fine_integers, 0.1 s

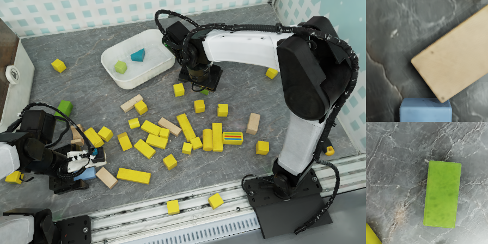R 345 -161 82, 35 -21 -91, -55 -83 -2, 67. L 147 220 18, 2 -31 -95, -100 -3 -1, 65. Camera -117 -3 701, 47 -10 -88, -21 -98 0
34509,-16089,8218,28508,-8693,6098,6683,14741,22014,1786,20921,-20249,3392,6501

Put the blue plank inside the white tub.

34197,-16804,8942,27843,-9513,6147,6628,14751,22011,1794,20922,-20250,3396,6392
